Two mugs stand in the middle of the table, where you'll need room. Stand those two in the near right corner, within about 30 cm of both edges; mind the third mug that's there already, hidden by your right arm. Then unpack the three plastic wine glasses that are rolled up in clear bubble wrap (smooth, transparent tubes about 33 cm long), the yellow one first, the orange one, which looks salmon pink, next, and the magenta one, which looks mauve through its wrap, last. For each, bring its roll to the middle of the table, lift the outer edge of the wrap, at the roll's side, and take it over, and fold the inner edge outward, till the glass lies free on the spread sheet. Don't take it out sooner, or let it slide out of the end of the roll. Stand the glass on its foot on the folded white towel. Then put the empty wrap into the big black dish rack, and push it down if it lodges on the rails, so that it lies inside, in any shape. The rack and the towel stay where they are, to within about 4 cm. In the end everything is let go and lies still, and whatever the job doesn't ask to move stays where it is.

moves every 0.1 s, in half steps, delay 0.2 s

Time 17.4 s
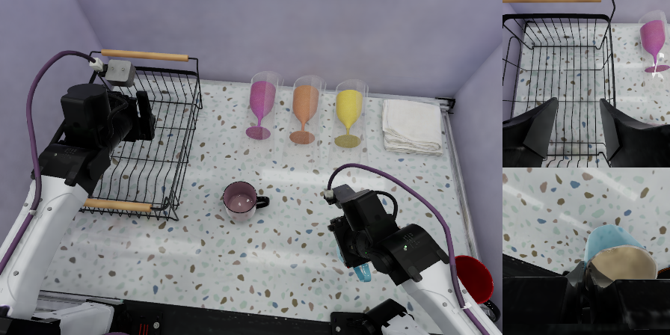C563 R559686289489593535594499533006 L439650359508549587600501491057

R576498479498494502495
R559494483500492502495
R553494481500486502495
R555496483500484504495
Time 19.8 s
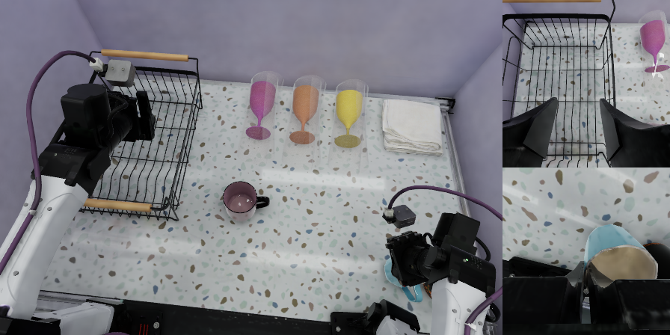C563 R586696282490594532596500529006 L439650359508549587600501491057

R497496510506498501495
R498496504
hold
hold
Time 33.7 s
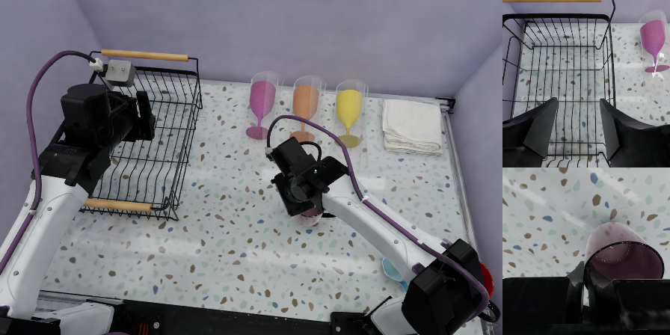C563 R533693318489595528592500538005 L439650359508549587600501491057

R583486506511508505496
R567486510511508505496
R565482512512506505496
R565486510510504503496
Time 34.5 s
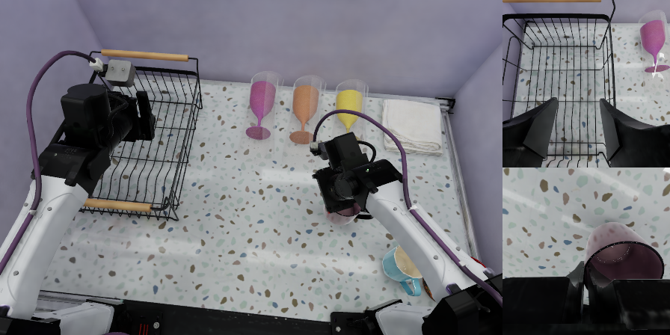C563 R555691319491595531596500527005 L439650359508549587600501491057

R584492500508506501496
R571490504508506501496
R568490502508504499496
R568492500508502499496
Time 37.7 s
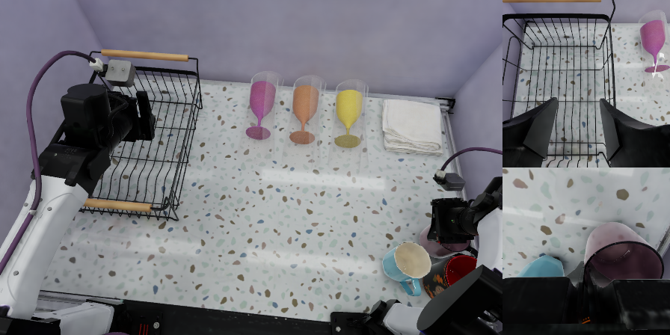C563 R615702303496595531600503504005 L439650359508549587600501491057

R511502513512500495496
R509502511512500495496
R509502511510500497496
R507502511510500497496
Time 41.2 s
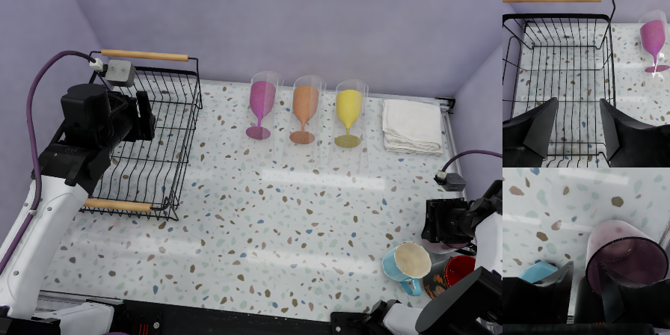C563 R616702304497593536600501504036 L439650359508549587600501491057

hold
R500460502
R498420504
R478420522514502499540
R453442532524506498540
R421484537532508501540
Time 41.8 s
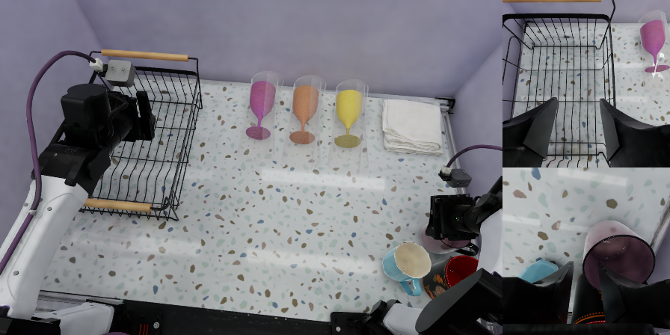C563 R618693308501592540600498503060 L439650359508549587600501491057

R410506550539510505513
R434516546533510505508
R443512559539512505500
R446506571544512502500
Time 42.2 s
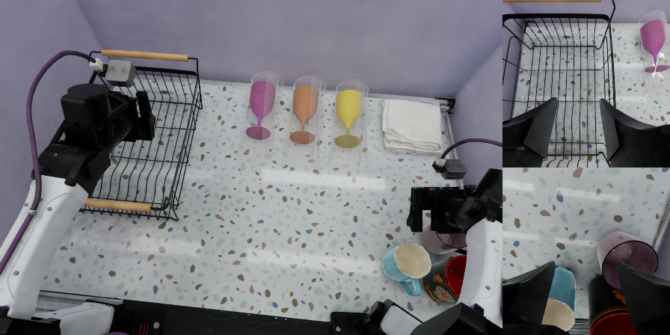C563 R606692311502587550600497501086 L439650359508549587600501491057

R451506561540510500500
R450500565542512498500
R454496572546514496500
R460498564540514496500
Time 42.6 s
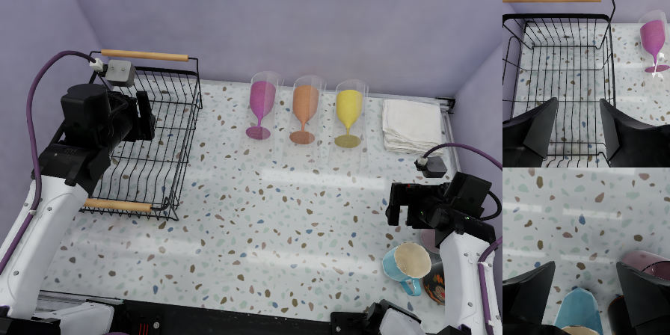C563 R598694319502578562600499497086 L439650359508549587600501491057

R456498564544514498500
R458492570548518496500
R465490561544516496500
R462492564548516496500
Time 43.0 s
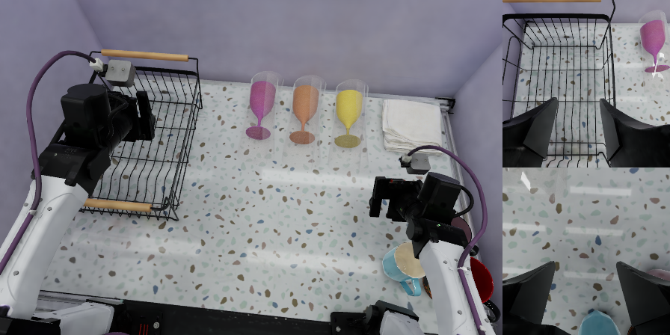C563 R587697327505567574600499494086 L439650359508549587600501491057

R470494567552520497500
R474514563550520495500
R475522555544516498500
R492506547542516498500
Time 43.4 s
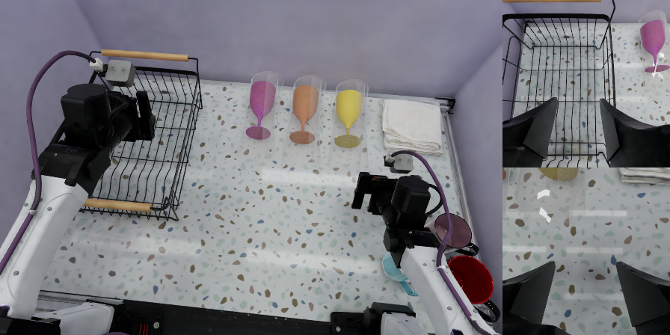C563 R581700334508556583600498491086 L439650359508549587600501491057

R504492542538514499500
R507488535534510499500
R506492526528508499500
R503500516520506498500
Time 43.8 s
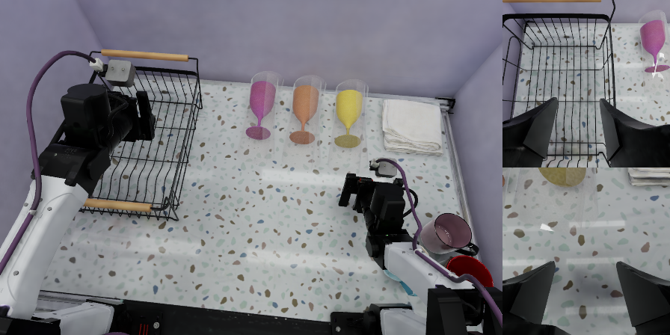C563 R579705340513546588599499486086 L439650359508549587600501491057

R503500510518504498500
R501500508516502499500
R501504506514502499500
R500508504512502499500
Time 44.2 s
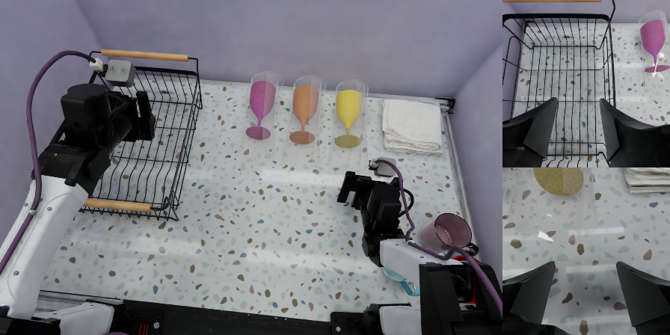C563 R580707342514543589599499485086 L439650359508549587600501491057

R500502502512502499500
R500498498510502499500
R500492496510502499500
R499490494510502499500
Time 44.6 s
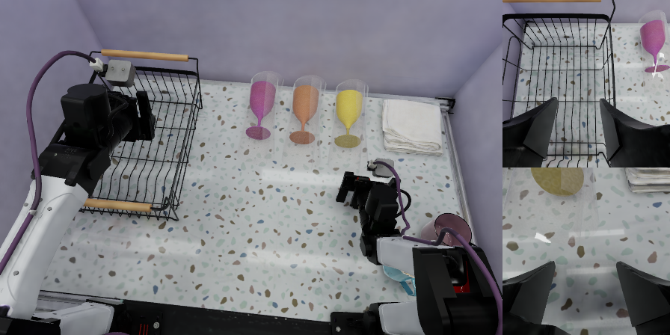C563 R580709343515542590599499484086 L439650359508549587600501491057

R499494494508502499500
R501496492506502499500
R501496494
R502494498
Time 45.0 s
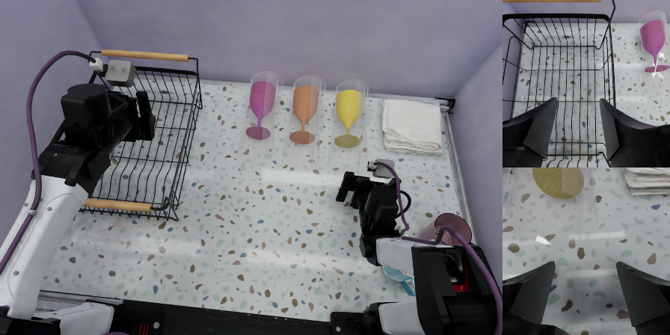C563 R580709343515540591599499484086 L439650359508549587600501491057

R500494500
R500494500
hold
hold
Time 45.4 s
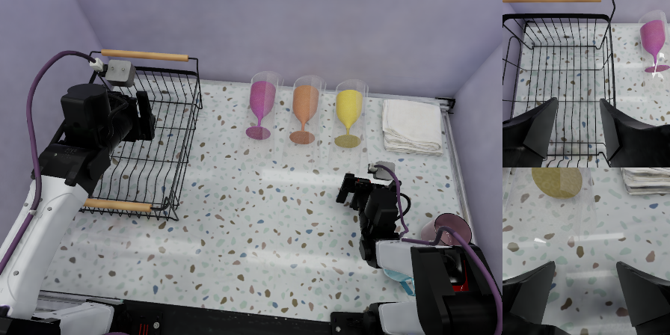C563 R580709342516538591599500483086 L439650359508549587600501491057

hold
R504500520
R505500534
R506502546
R507496552
R507490550
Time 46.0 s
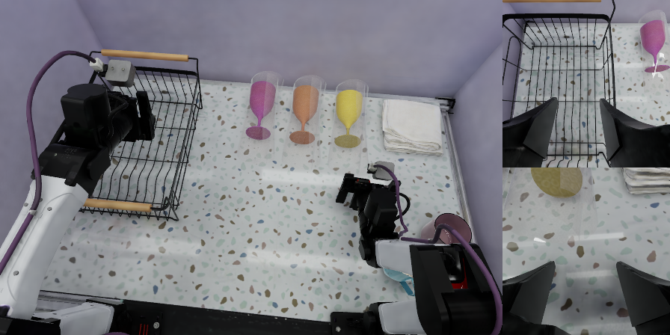C563 R580710344516540590599499483086 L439650359508549587600501491057

R508488543
R508490541
R508492539
R508492539
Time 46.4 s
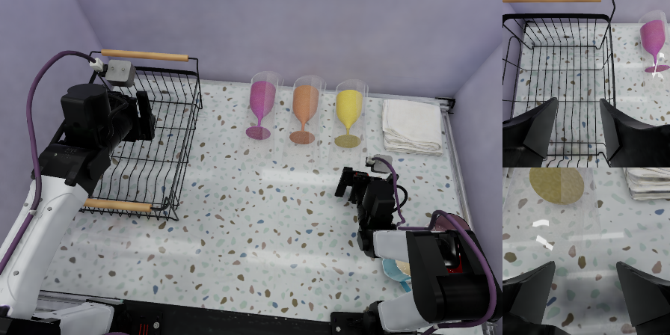C563 R580710348516539590598499483086 L439650359508549587600501491057

R508492539
R509492537
R507492532
R506492526
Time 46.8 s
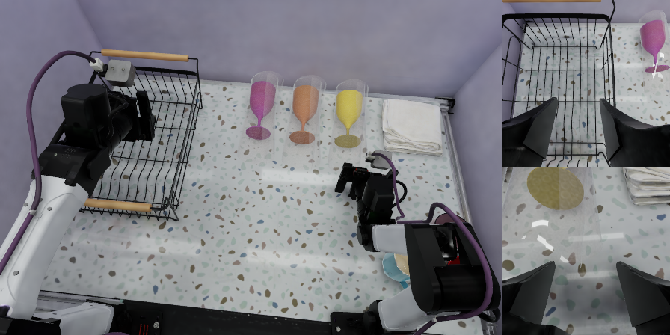C563 R580711351516539590598500483086 L439650359508549587600501491057

R506490522
R506490522
R506490522
R506490518
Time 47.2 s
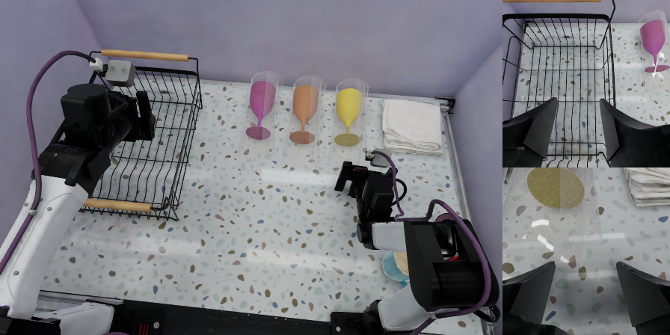C563 R580711352516539591599500483086 L439650359508549587600501491057

R503494510
hold
hold
hold
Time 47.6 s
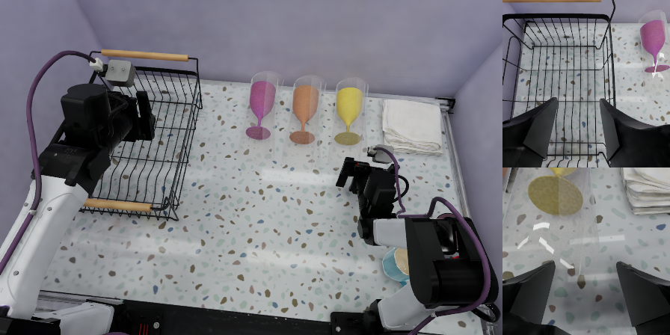C563 R581709354516538591599500483086 L439650359508549587600501491057

R496504496
R491506495
R494506501
R495506507
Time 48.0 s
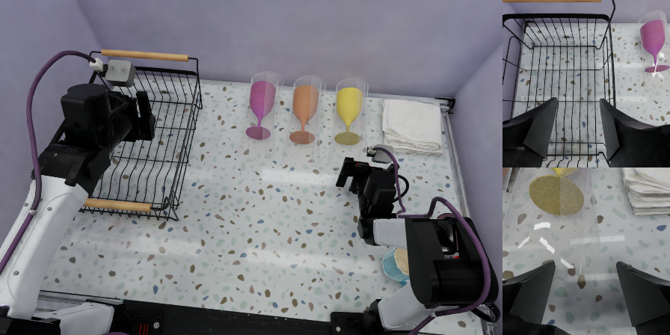C563 R581709354515538591599500484086 L439650359508549587600501491057

R499504512
R498500518
R497498514
R495500507
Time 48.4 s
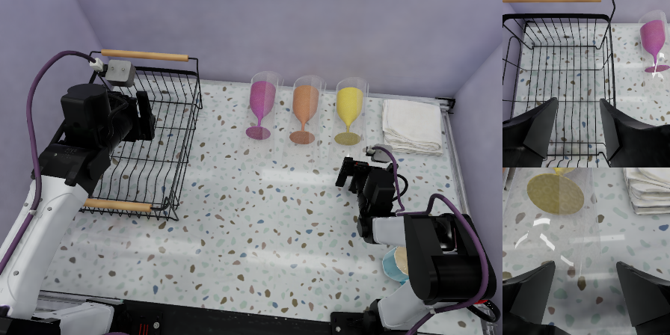C563 R581710356515538591599500484086 L439650359508549587600501491057

R494500501
R496502500
R496502498
R494500501
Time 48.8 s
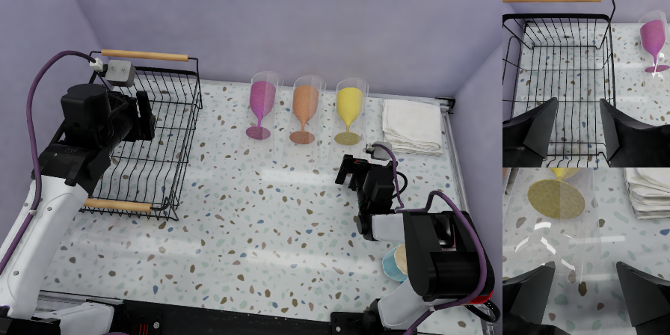C563 R581710357515538591599500484086 L439650359508549587600501491057

R496500500
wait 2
R500500500500502500460
R500500500500502500460
R500500500500502500460
R500500498500502500460
R500502498500500500460
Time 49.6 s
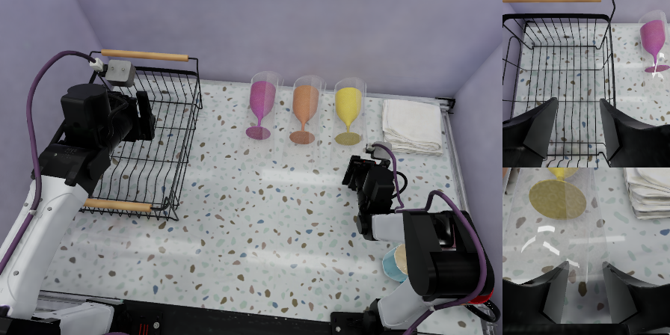C563 R581710357515538591599500483044 L439650359508549587600501491057

R500502498500500500472
R501510492496500498486
R501510492496500498487
R501512492496500498487
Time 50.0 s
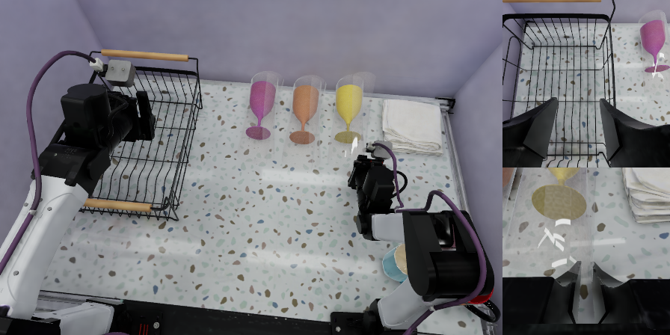C563 R581709358515536592599501483014 L439650359508549587600501491057

R501512492
R501510492
R501510492
R501510492
R501510492
R501510492
R501510494
R501510494
R501510494
R501510494
R501510494
R501510494
R499510494
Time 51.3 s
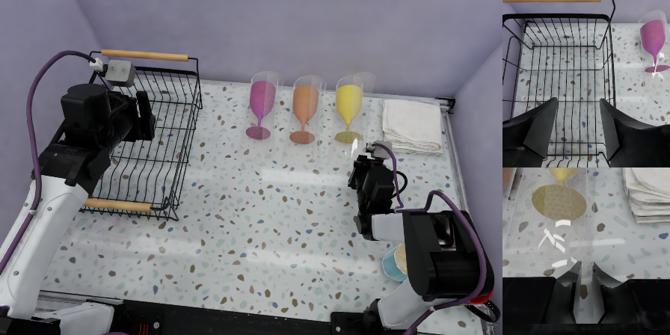C563 R581709357515536592599500483014 L439650359508549587600501491057

R500508496
R500508496
R500508496
R500508496
R500508496
R500508496
R500508496
R500508496
R500508496
R500506496
R500506496
R500506496
R499486490 L524506482498502500515
R499464484 L547514466496504500515
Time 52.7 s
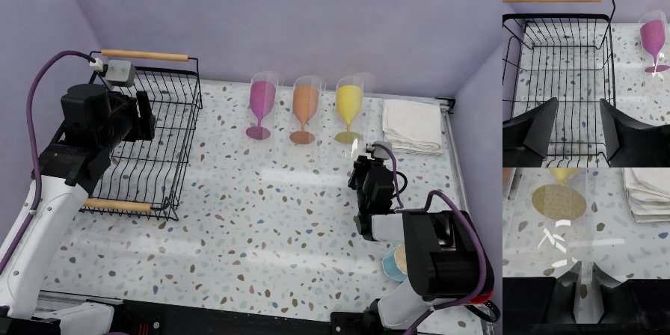C563 R581709357516536592599500483013 L439650359508549587600501491059

R496442478 L570522447494504501512
R496444482 L554520451494502501500
R491432487 L543518448494498501500
R485422489508496503490 L539520446494496501500
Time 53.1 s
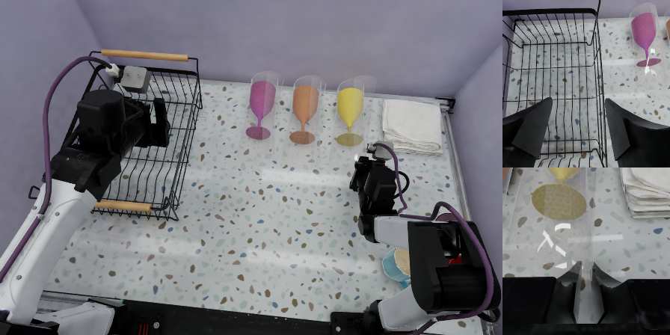C563 R581706353517541590598498483013 L450652354513551585599501485072

R481408488510494503490 L548530435490496501500
R481414494512494505490 L539526444490496501500
R478406496516494505490 L531526441490494503500
R472398499520492504490 L524530438492494503500
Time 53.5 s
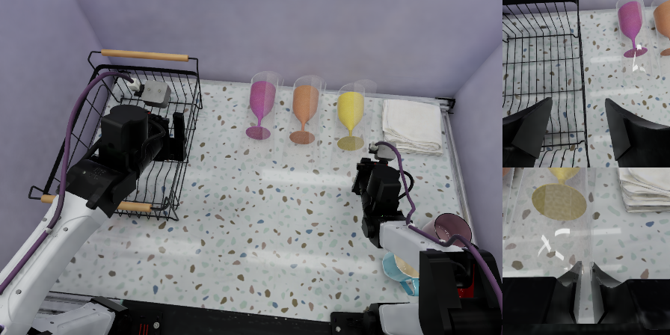C563 R580701348516546587599496484013 L459655346515553584598500482072

R467384493522492504490 L531538425490494505500
R472392505525494506490 L524530438492496503500
R472386505527494506490 L516528438492494503500
R470382505527494508490 L510534435492492503500
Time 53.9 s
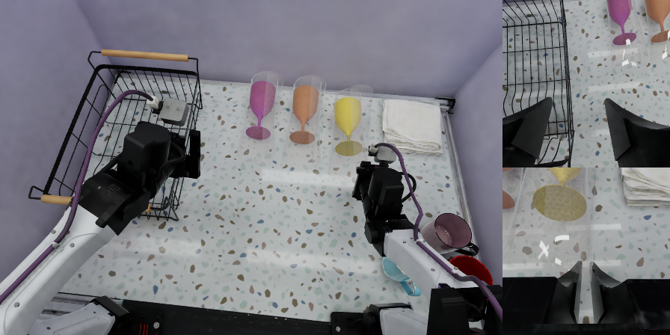C563 R577696342514549586599495487012 L467658337517555582598500479072

R464372497529494507490 L515542420490494505500
R466376505531494507490 L512534433492496505500
R464376503531494509490 L508534435492494505500
R462378499533496511491 L504536433492492505500
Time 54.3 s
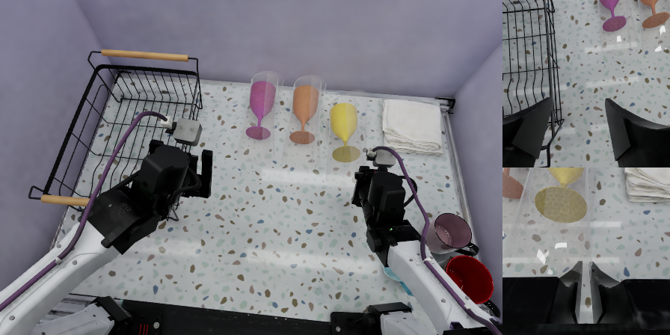C563 R574692336511550586599494490011 L472662328519558580597500477072

R455374490533496511491 L509542421490494505500
R460380498533496513491 L506536433492494505500
R459388494534498515492 L502536436493492507500
R457392490532500515493 L500538434493492507500
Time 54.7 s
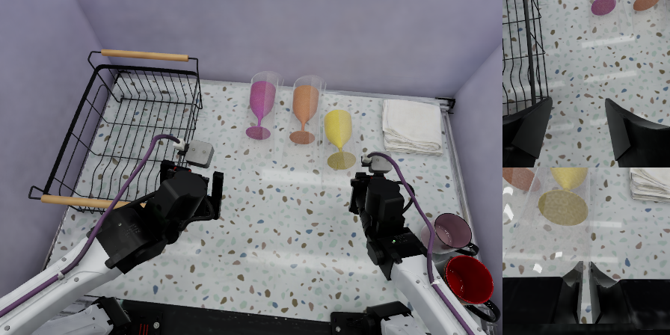C563 R569688330508551586600492495008 L477666318521560577597499475072

R448392479534498517493 L507544421493494509500
R455394490534498517493 L500538436493494507500
R457398488536500521493 L494536438495490507500
R454404482534502521493 L494538438495490507500
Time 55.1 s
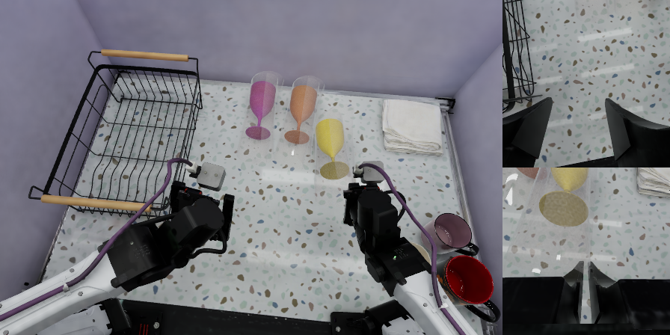C563 R564685322506552586599490499008 L482671307522563574596499472072

R443408471534502523493 L499544426495492511500
R452410484534502525493 L495540440495494511500
R456416484532506525493 L479544444495490512500
R460422482529508528493 L464548441495490512500
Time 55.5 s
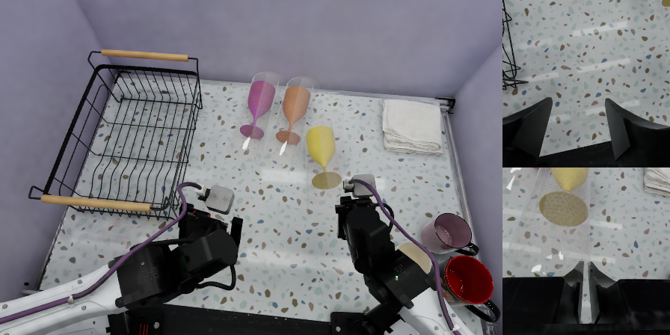C563 R557683314502550587599488505008 L486674297525565572595497470072

R453422474529508528493 L461552429495492514500
R449422474529506531493 L453552420495496512500
R456418480529510533493 L441544425497492512500
R456416484527512536493 L429542430499492510500
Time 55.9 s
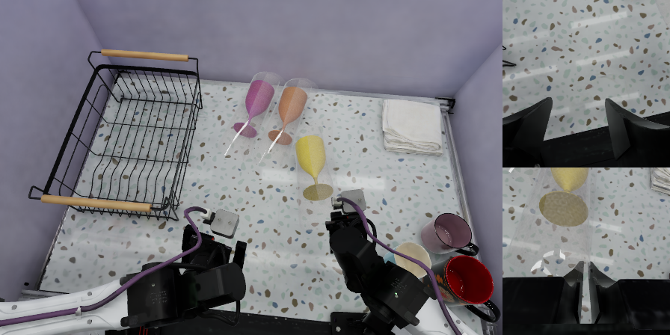C563 R552684305500549587598483509008 L485681284525569568595497468072

R463414495526514538493 L438528453501490510500
R455414488526512542493 L446518483505488510500
R448420479522512542493 L456508506507488509500
R443426471522510540493 L463506515509490509500
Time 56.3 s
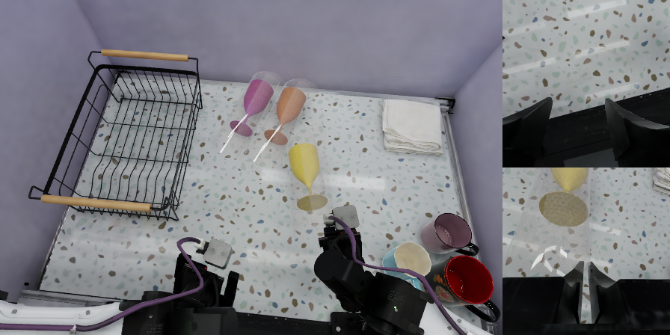C563 R549682300499547588598483510008 L481685274525572565595496468072

R445428473518510541493 L467506515509492511500
R454434478518514543493 L467504515509494511500
R456438478516514543493 L469504515509494511500
R454442476516514543493 L471504513509496511500
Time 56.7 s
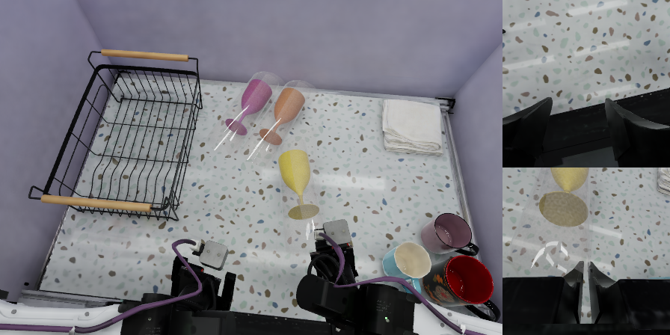C563 R543680293496545589597482513008 L480685275523572566595497470072

R451446474514512543493 L479502510507498507500
R449456473512510543493 L488500505
R449462473510510543493 L496498502
R447478471510508543493
